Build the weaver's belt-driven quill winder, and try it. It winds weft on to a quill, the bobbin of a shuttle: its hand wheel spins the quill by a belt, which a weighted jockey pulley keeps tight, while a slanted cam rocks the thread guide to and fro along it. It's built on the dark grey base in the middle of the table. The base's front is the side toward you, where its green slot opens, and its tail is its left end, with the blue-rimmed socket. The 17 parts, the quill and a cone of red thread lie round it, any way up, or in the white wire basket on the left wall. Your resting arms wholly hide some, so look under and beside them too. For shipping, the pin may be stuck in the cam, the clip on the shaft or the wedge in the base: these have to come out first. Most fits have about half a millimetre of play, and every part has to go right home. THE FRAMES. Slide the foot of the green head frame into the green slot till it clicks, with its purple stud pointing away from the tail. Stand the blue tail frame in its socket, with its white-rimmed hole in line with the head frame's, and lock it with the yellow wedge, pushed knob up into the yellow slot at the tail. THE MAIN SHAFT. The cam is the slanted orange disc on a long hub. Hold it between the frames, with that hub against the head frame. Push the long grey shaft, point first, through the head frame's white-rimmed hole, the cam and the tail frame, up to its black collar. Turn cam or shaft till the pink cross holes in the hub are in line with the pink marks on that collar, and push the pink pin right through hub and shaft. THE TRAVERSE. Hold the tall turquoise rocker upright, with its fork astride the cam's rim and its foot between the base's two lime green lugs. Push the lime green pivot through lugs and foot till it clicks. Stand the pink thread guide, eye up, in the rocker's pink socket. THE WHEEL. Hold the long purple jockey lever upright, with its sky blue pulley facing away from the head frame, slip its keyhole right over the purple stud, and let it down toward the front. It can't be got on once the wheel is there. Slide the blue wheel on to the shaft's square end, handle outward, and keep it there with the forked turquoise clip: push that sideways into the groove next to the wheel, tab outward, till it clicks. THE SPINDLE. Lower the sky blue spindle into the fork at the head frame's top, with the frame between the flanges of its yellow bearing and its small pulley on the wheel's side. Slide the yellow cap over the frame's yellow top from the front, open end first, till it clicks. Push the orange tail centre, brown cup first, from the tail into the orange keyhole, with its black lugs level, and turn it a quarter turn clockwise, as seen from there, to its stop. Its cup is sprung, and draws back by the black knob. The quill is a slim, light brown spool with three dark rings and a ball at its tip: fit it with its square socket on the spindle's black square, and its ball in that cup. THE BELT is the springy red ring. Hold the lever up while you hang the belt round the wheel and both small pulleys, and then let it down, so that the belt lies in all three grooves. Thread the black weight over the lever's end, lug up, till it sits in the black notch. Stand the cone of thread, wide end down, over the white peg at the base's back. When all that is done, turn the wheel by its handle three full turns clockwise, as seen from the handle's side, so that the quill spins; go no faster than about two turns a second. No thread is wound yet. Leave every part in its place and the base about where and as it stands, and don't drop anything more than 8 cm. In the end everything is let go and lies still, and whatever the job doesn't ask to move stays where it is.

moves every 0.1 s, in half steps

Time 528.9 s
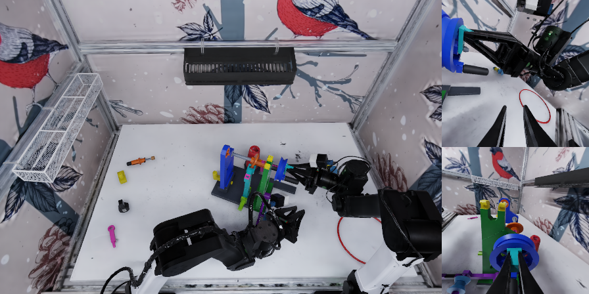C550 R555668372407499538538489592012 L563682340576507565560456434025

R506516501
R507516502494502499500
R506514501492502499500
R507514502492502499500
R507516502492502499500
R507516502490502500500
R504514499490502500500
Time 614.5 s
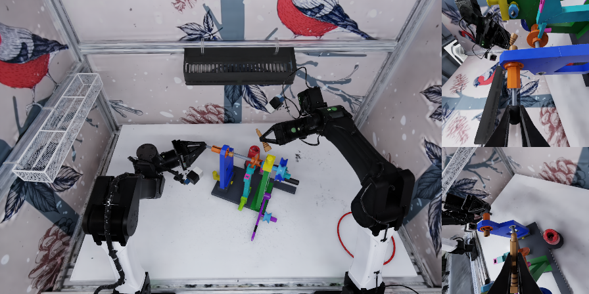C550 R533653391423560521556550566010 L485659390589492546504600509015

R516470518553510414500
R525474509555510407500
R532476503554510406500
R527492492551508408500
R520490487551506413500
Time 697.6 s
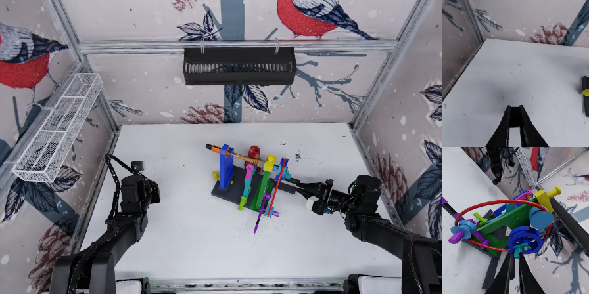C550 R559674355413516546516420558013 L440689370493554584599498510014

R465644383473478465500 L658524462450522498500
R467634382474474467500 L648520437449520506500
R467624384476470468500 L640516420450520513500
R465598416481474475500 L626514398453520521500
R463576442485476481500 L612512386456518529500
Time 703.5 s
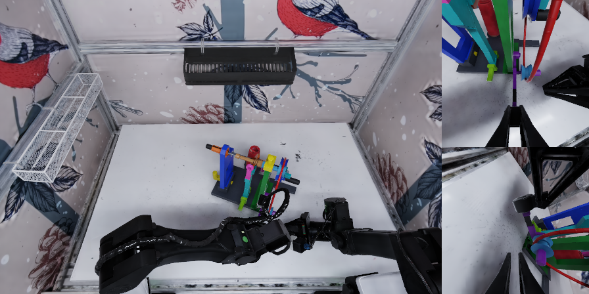C550 R547702335412542522485431571013 L528691332521572566594504466014

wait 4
L501504504
L503506510502498499500
L505506516
L507504520
L509502521502502496500
L511502521
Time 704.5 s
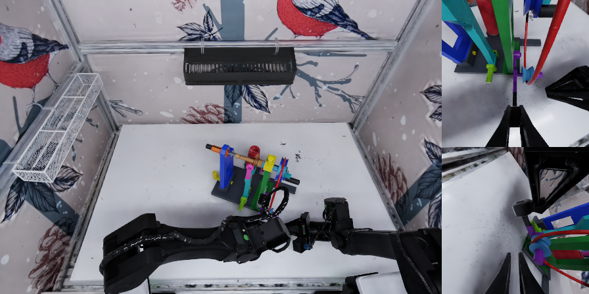C550 R547702335412542522485431571013 L528693334520573566594504466014

L512502526504500495500
L513504530505500494500
L514506532507500492500
L517508535510498493500
L516510538511498491500
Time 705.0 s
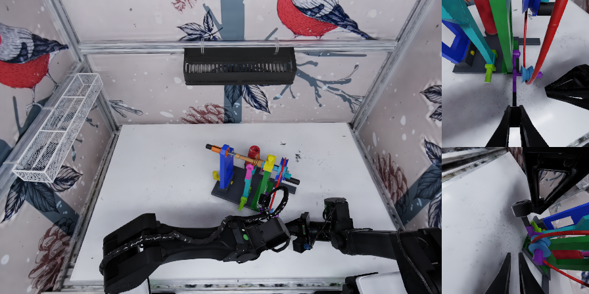C550 R547702335412542522485431571013 L529693334521573565594504465014

L517512542511498491500
L519514544513498490500
L518514547514498492500
L518514547514498492500
L518510547513496490500
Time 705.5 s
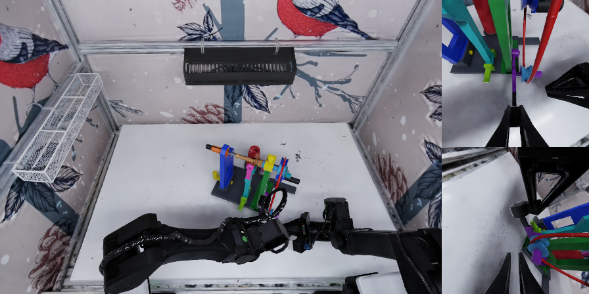C550 R547702335412542522485431571013 L529695333522572565593504464014

L518508547511496491500
L519508548511496491500
L519506548511496491500
L519506548511496491500
L519506548513496490500
L519506548513496490500
L518504549513496490500
L518504549513494490500
L518504549513494490500
L518504549513494490500
L518504549513494490500
L500500500500500500500
hold
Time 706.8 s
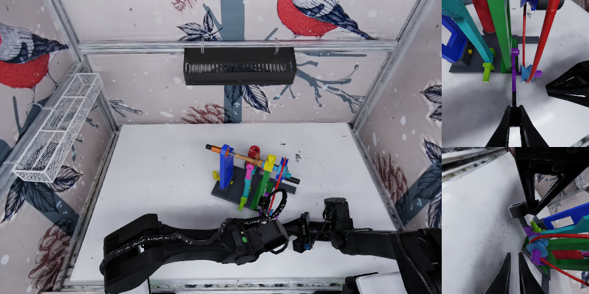C550 R547702335412542522485431571013 L529695333522572565593504464014

L498492497
L498494497
L498494497
L498494497
L499494498
L499494498
L499494498
L497492500
L497488500500498500500
L497486500
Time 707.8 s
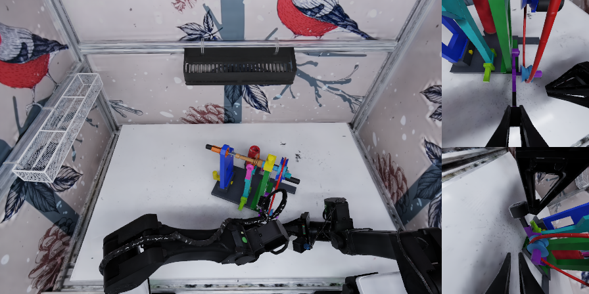C550 R547702335412542522485431571013 L529695333522572566593504464014

L497484500502496499500
L498482501
L498480501
L496480505504494499500
L496480508504494499500
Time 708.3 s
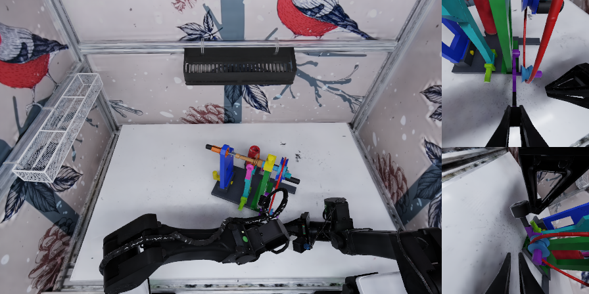C550 R547702335412542522485431571013 L529694333521572566593504465014

L499482511504494499500
L498484514504496499500
L501486514
L501488517
L502486516503496498500
L502486516503496498500
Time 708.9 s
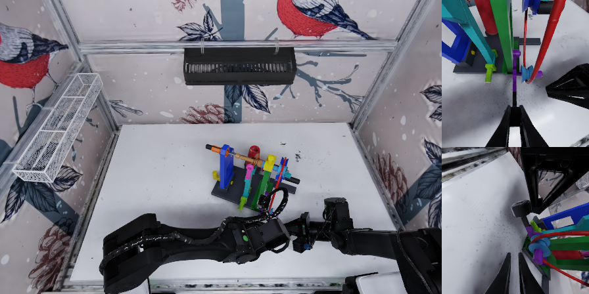C550 R547702335412542522485431571013 L528694334521572566594505465014

L502486516505496496500
L504488515505496496500
L505488514505496496500
L505486514505496496500
L505488514505498496500
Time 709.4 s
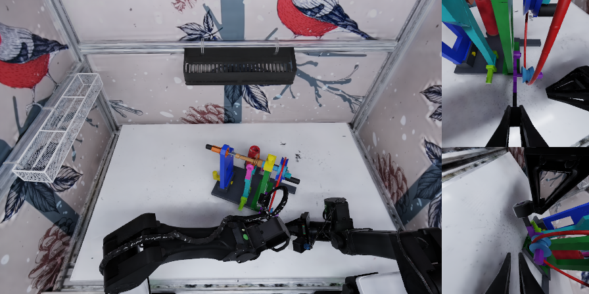C550 R547702335412542522485431571013 L528693334521572566594504466014

L503492510
L502498506
L502498506
L501498504
hold
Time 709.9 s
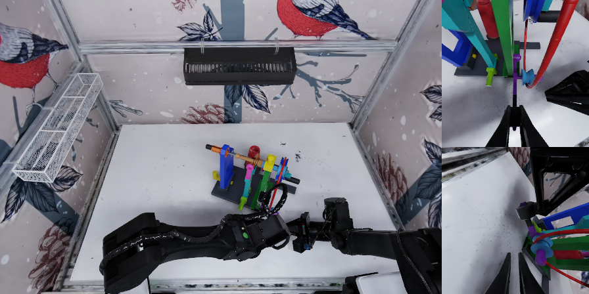C550 R547702335412542522485431571013 L529692336522571567594504466014

hold
L499504498
L498504497
L498504497
L498504497
L498504497
L498506501
L500506503
L502506506
L502506509
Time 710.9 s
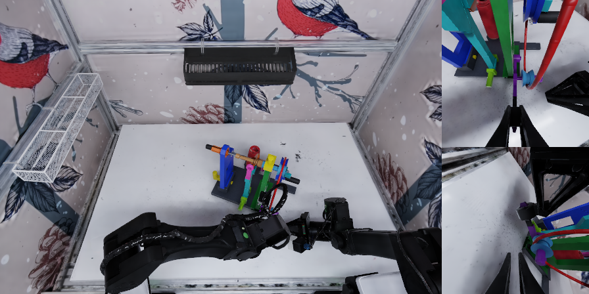C550 R547702335412542522485431571013 L529692336521571567594504466014

L504506512
L505504514
L506504518
L506502521
L506498521
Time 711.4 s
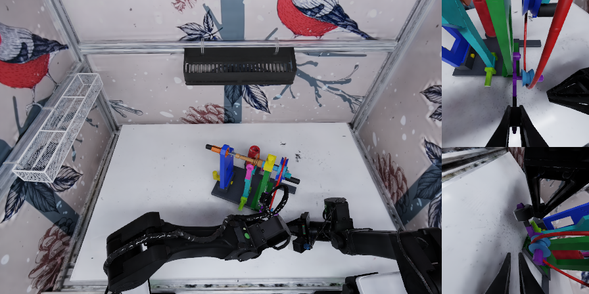C550 R547702335412542522485431571013 L529694336521572567593506465014

L506494521
L506494521
L506492521502496496500
L506494521
L506492521502496496500
L505494519501496494500
L505494519501496494500
L505494519501496494500
L505494519502496496500
L505494519502496496500
L505492519501496494500
L505494519501496494500
L506490521502498496500
L506488521
L506488521
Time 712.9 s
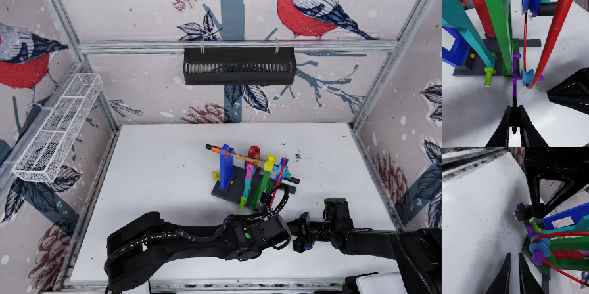C550 R547702335412542522485431571013 L529694336520572566593506465014

L506488521
L506488521
L506488521
L506488521
L506488521
L506488521
L506488521
L506488521
L506488521
L506488521
L506488521
L506488521
L505488519504498495500
L505488519505498494500
L507488515508498494500
L508488514508500494500
L507488512510500493500
L507486512510498493500
L507486512510498493500
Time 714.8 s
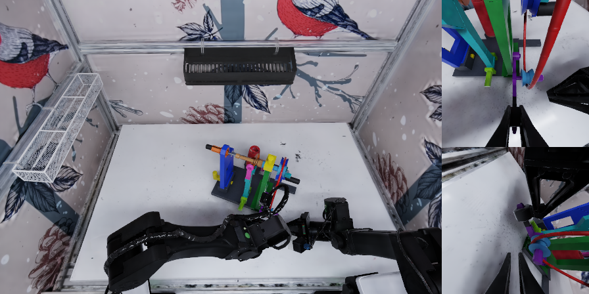C550 R547702335412542522485431571013 L529694336520572566593507464014

L505486514510498493500
L505486514510498493500
L505486514510498493500
L505486514510498493500
L505486514510498493500
L505486514510498493500
L505486514510498493500
L505486514510498493500
L505486514508498491500
L505486514508496491500
L505486514508496491500
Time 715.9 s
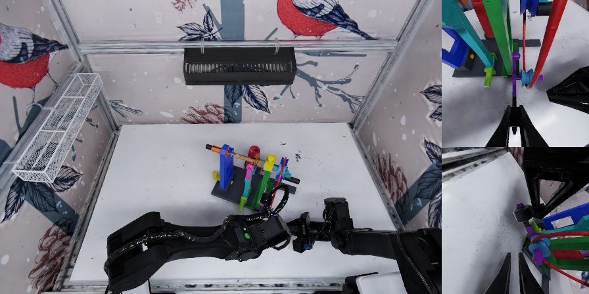C550 R547701335412542522485431571013 L529694336521572567593507464014

L505486514508496491500
L504482515508496491500
L501478514508496491500
L503476510508496491500
L503474508508496491500
L503474508508496491500
L503474508508496491500
L503474508508496491500
L503474508508496491500
L503474508508496491500
L503474508508496491500
L503474508507496492500
L501478504505498494500
L498486501
L499492498
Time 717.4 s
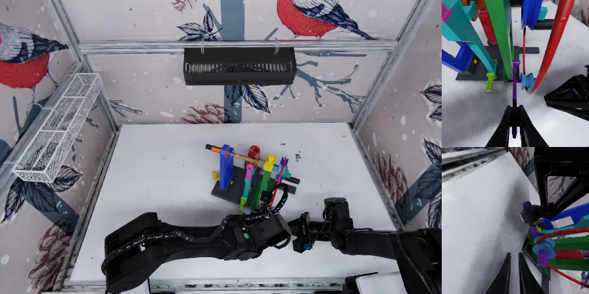C550 R547701335412542522485431571013 L530691337522568570594505466014

hold
L498502497
L498502497
L498502497
L499502496
L499502496
L499502496
L499502496
L499502496
L499502496
L500504503
L499504508500500500500
L501506512
L501508514
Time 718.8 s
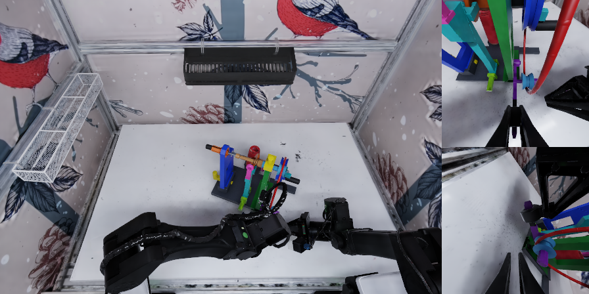C550 R547701335412542522485431571013 L530690338522568570594505466014

L503510518503500500500
L503512520
L504514522
L505516524
L505516524
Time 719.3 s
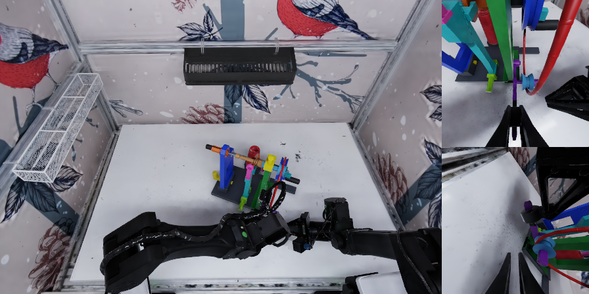C550 R547701335412542522485431571013 L530691338523568570593505465014

L506514521
L505516519
L505514519
L506516518
L506514518
L506514518
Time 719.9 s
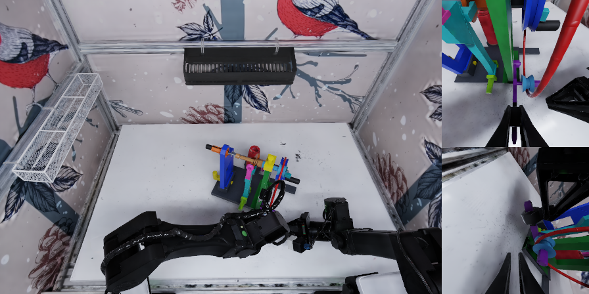C550 R547701335412542522485431571013 L530691339523568570593504465014

L504512515
L503510510
L502508506
L500506503
L497504500
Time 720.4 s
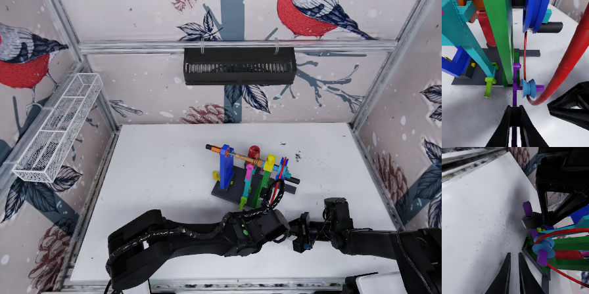C550 R547701335412542522485431571013 L531692341523567571594504465014

L496502498
L496502495
L496502495
L496502495
L498502497
L496502498
L498502497
L498502497
L498506494
L498508491
L499512488501502502500
L499514488
L496518488502502499500
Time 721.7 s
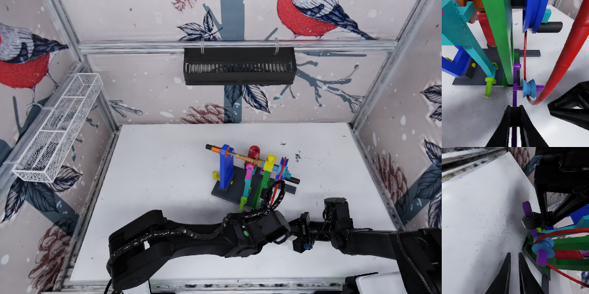C550 R547701335412542522485431571013 L531693341523566572594505466014

L496520488
L496520488
L496520488502502499500
L496520488
L496522488502502499500
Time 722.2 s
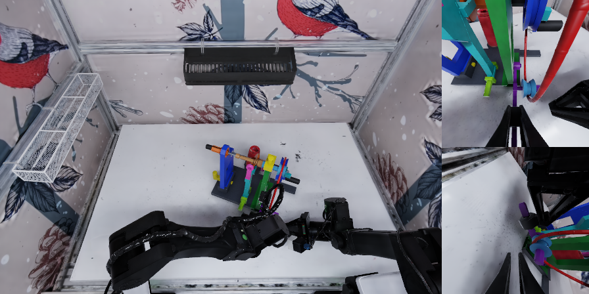C550 R547701335412542522485431571013 L531694340524564573594504466014

L497520487
L497520487502504499500
L496522488
L496522488502504499500
L496520488
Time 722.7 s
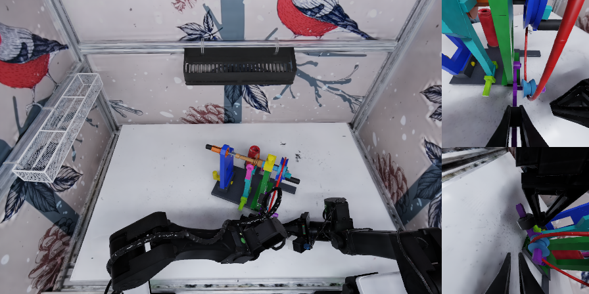C550 R547701335412542522485431571013 L531695340525562575594503466014

L496520488503504500500
L497520487
L497520487503504500500
L496520488
L496520488503504500500
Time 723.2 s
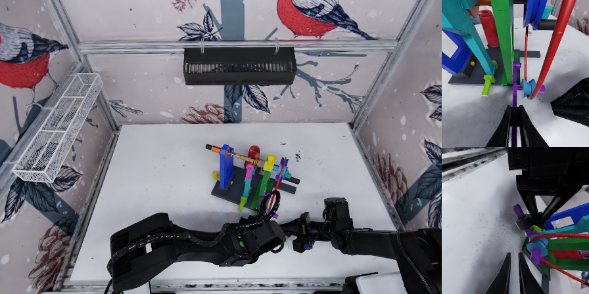C550 R547701335412542522485431571013 L531696340525559576594503466014

L496520488
L496520488504504502500
L496520488
L497520490
L497520490501504502500
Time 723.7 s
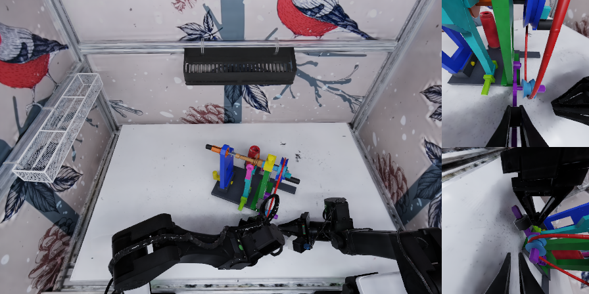C550 R547701335412542522485431571013 L530697339526557578594503467014

L496520488
L496520488
L497518490
L495518491
L495518491
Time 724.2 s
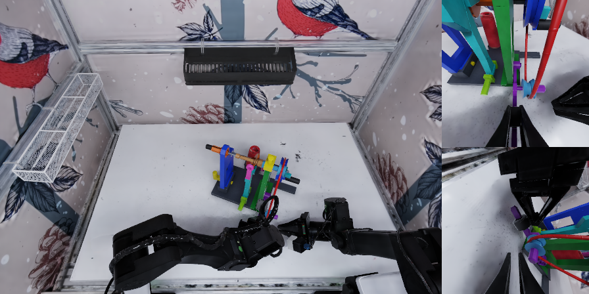C550 R547701335412542522485431571013 L530698339526556579594503467014

L495518491
L497516490
L498514491498504504500
L497512492498504504500
L495512494
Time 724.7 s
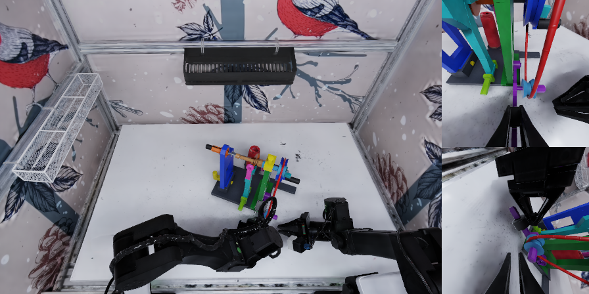C550 R547701335412542522485431571013 L530698339527555579594502466014

L496510495
L496508495
L496508495
L496508495
L496508495
L498508497
L498508497
L498508497
L498506497
L498506497
L498506497
L498506497
L499504498
L499504498
L499504498
hold
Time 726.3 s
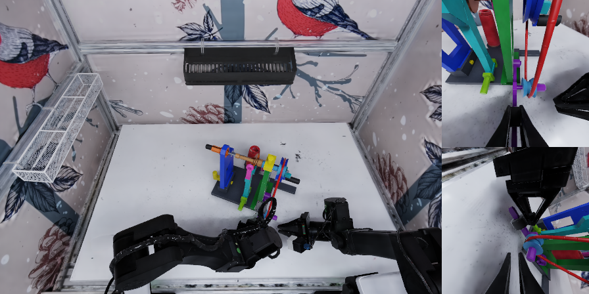C550 R547701335412542522485431571013 L530699339527556578594503465014

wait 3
L501498504
L499498508
L500496507
L503494508
L503494508
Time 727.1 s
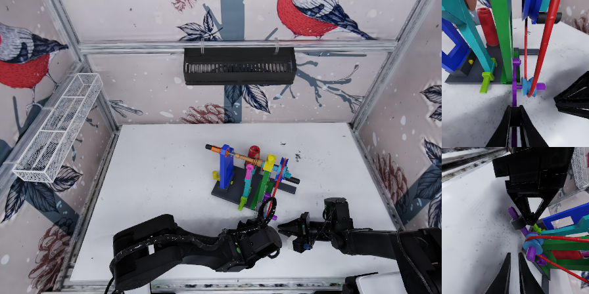C550 R547701335412542522485431571013 L530700339527557578593504464014

L503494508
L503492508
L503492508
L503492508
L503492508
L503492508
L502492506
L504492505
L504492505
L502494506
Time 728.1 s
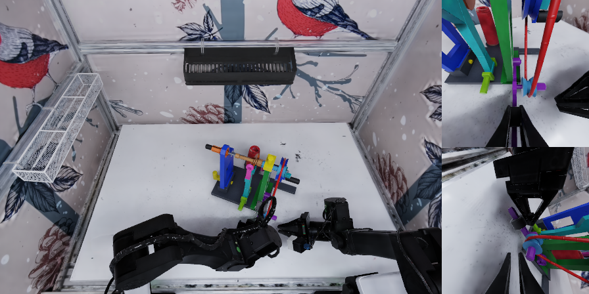C550 R547701335412542522485431571013 L530700339527557577593504464014

L502494506
L504494505
L504494505
L502494503
L502492503
L502492503
L501492504500496497500
L502492506
L502492506
L502492506498496497500
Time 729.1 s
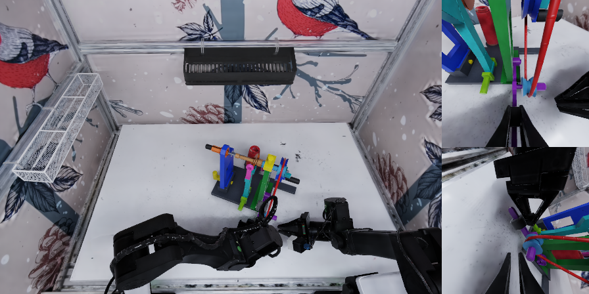C550 R547701335412542522485431571013 L530700339527558577593505464014

L502492506
L502492506
L500492507496498495500
L500492507495498496500
L500490507495498496500
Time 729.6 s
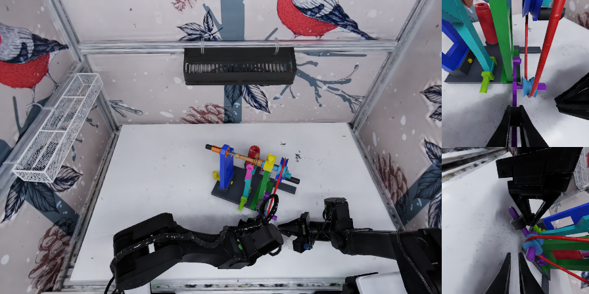C550 R547701335412542522485431571013 L530700339526560576593504464014

L502488506
L502488506498498497500
L500488507498498497500
L500486507496498495500
L500486507496498495500
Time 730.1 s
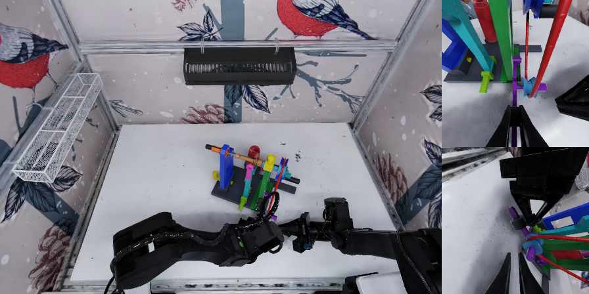C550 R547701335412542522485431571013 L530700339525562574593504465014

L502484506
L502484506498498497500
L502484506
L501484504
L501484504
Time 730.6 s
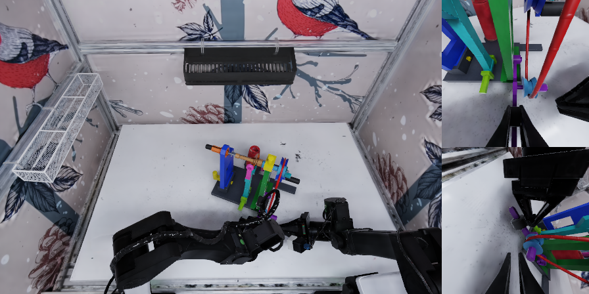C550 R547701335412542522485431571013 L530700339525564573593504465014

L501484504
L501484504
L501486504
L501486504
L502486503
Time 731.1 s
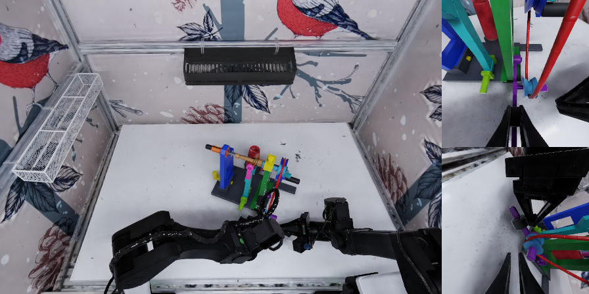C550 R547701335412542522485431571013 L530699340525565572594503465014

L502488503
L502490503
L502492503
L501494502
L501494502
L501494502
L501496502
L501496502
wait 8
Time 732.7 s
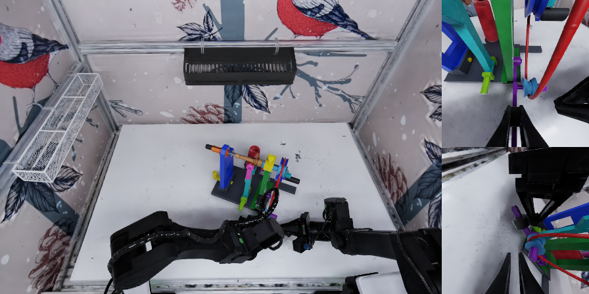C550 R547701335412542522485431571013 L530698340525564573594502465014

L503498500
L503500498503500498500
L503500498
L502502496505502496500
L502504496505502496500
L500506497505502496500
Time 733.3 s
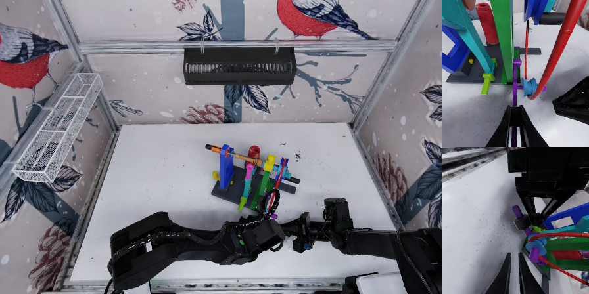C550 R547701335412542522485431571013 L530698340525562574594503466014

L500508497505502496500
L499510496505502496500
L499510496505502496500
L499508496
L499508496503502498500
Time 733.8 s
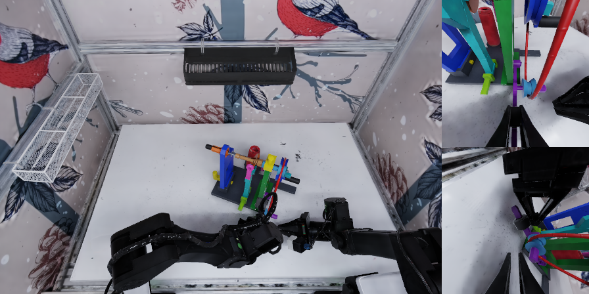C550 R547701335412542522485431571013 L530698340527559577594502466014

L499508496
L499508496504504499500
L499510496
L499510496503502500500
L499510496502502499500
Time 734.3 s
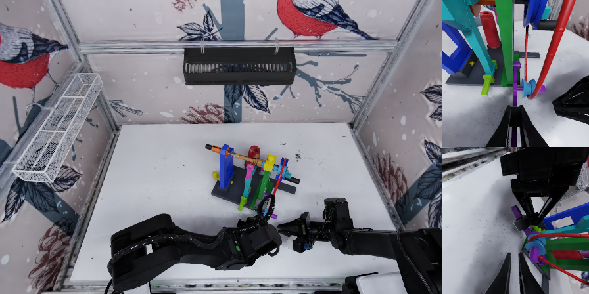C550 R547701335412542522485431571013 L530698340528555578594501466014

L499510496
L499512496
L501510494
L501510494
L499510496
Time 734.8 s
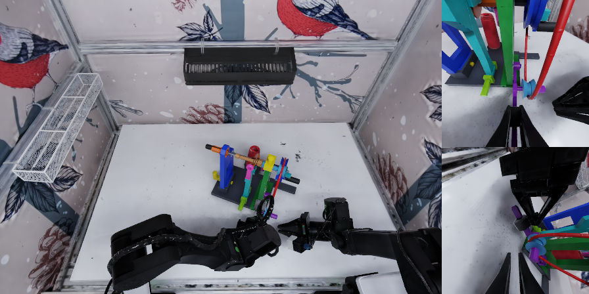C550 R547701335412542522485431571013 L530698340529554579594500466014

L499510496
L499510496
L501510494
L499510496
L499510496
L499510496
L499508496
L499508496
L500508493
L497508490
L498508491
L497508492
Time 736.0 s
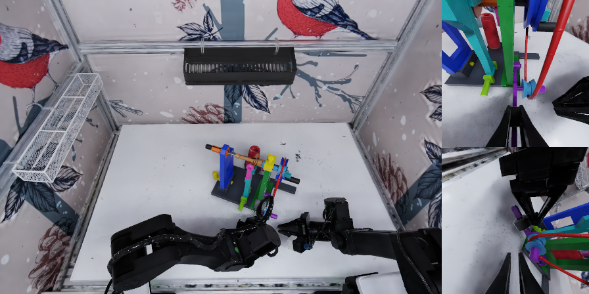C550 R547701335412542522485431571013 L530698340529554579594500466014

L497508492
L497508492
L497508492
L495508494
L496508495
L496508495
L495508496
L495508496
L495506496
L495506496
L495506496
L495506496
L495506496
L495506496
L496506498
L498506497
L498504497
L498504497
L499504498
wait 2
L499502498498500501514
L499502498498500501511
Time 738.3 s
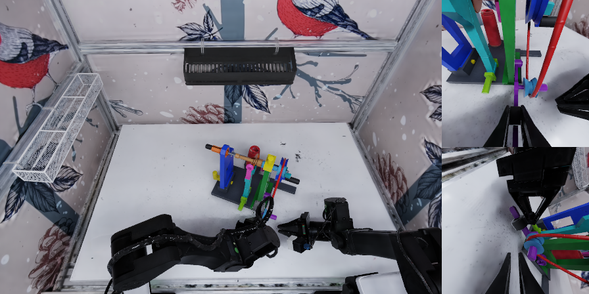C550 R547701335412542522485431571013 L528700339527557578594503466021

L503498500502500499507
L515484506504500492500
L515484506503500490500
L515484506504500492500
L515484506504500492500
L515484506504500492500
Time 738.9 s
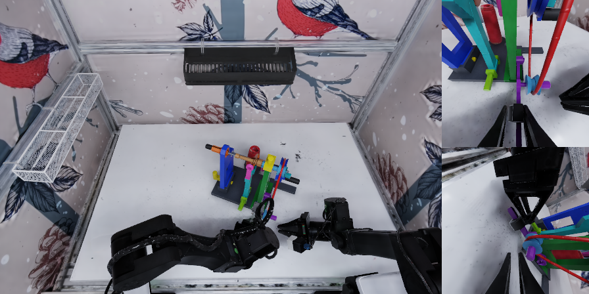C550 R547701335412542522485431571013 L528701338526557578594503466025

L512486506502500493500
L511488504502500493500
L508492504
L507494502
L504496502
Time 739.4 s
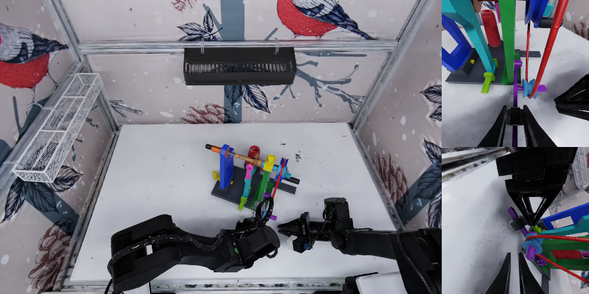C550 R547701335412542522485431571013 L529699339528555579594500466025

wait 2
L497504500
L497504500
L499504498
L499504498
L499504498
L497504500
L497504500
R513498497498500501525 L494496489
R526498495497502502525 L493490480
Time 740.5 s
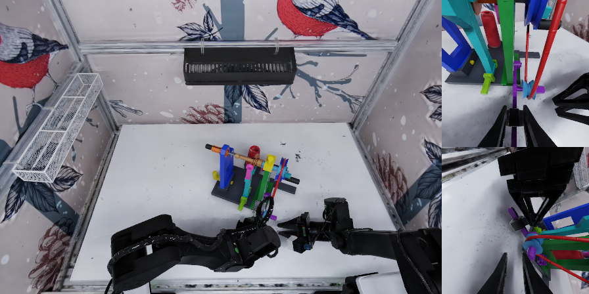C550 R548702334412542522485431571030 L530699339528555579594500466025

R548482506496506508513 L488482471
R560464519495510514500 L482474466
R578438549499518521500 L474464469
R588420571501524524500 L469462476
R595414584502528526500 L459458499499498506500
